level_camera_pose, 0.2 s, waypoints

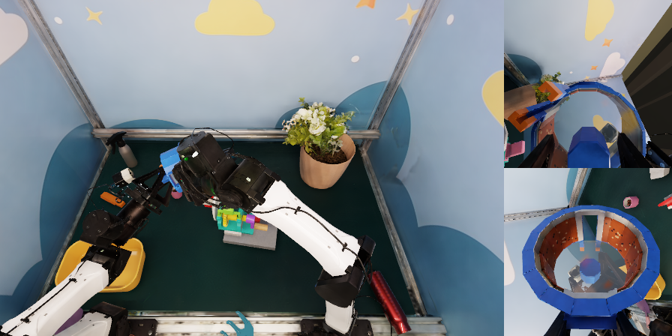R -169 515 392, -65 57 51, 38 82 -44, 38. L -225 563 428, 57 -27 78, -10 -96 -26, 61. Camera 898, 0 77 63, 100 0 0
R458629348435557551538582456038 L444641357557473578490404474061

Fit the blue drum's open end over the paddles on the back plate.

R458629348435557551537582457000 L444640357557472577489404473000
